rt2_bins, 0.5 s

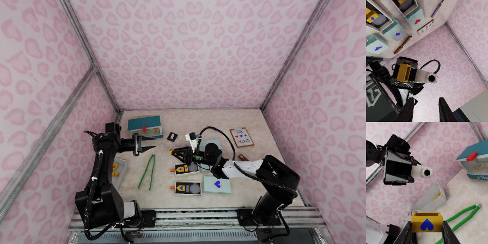R 254 103 214, 24 97 -1, 71 -19 -68, 35. L 278 210 264, 29 -90 -33, 83 6 56, 32. Camera -112 66 893, 64 0 -77, -1 -100 0

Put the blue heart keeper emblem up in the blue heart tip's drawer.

0 102 114 95 69 105 164 255 129 128 129 127 128 128 167
